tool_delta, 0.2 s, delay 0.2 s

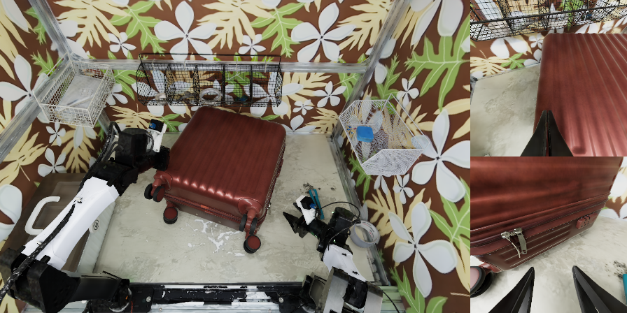R 212 797 380, -61 32 72, 76 -1 65, 51. L -226 615 507, 25 58 78, 95 1 -31, 0. Camera 899, 1 79 62, 100 -1 0

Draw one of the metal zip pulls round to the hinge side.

R502491499514500497499 L503548504497493501501
